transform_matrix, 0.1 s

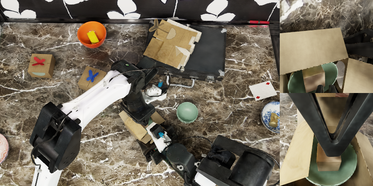R 249 -16 23, 70 61 -37, 66 -75 -1, 83. L 280 2 68, -28 -25 -93, -69 -62 38, 8. Camera -1 -3 939, 40 2 -92, 1 -100 -2
right matrix: 0.285 0.659 0.696 0.249 0.242 -0.752 0.613 -0.016 0.927 -0.006 -0.374 0.023; gripper: 0.083
left matrix: 0.667 -0.689 -0.284 0.280 -0.745 -0.619 -0.247 0.002 -0.006 0.376 -0.927 0.068; gripper: 0.008

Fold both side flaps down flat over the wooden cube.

right matrix: 0.283 0.660 0.696 0.249 0.246 -0.751 0.612 -0.015 0.927 -0.002 -0.375 0.023; gripper: 0.080
left matrix: 0.683 -0.700 -0.211 0.312 -0.728 -0.624 -0.285 -0.004 0.068 0.348 -0.935 0.073; gripper: 0.007
